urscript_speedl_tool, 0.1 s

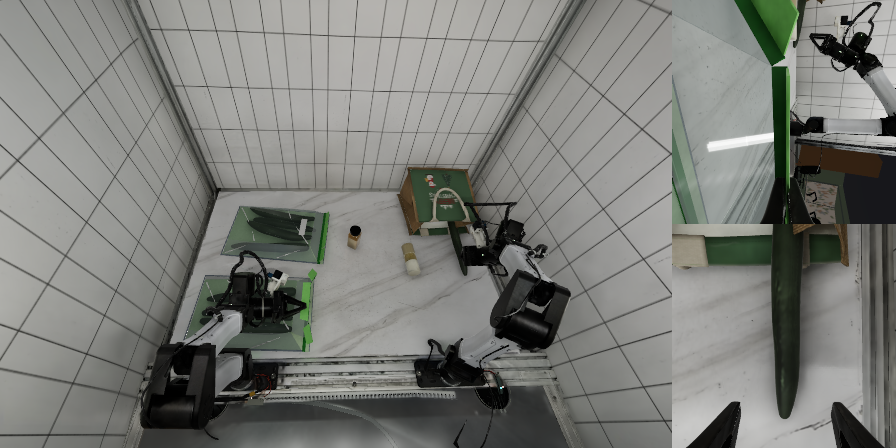R 505 824 500, -1 88 48, 100 -2 5, 63. L -75 808 305, 96 23 13, 23 -97 0, 1. Camera 909, 3 79 61, 100 -3 0

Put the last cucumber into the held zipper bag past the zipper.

speedl(in_tool([-0.007, -0.003, 0.005, 0.00, 0.00, 0.00]), a=5) # right
rq_move(80) # right
speedl(in_tool([0.000, 0.000, 0.000, 0.00, 0.00, 0.00]), a=5) # left
rq_move(255) # left
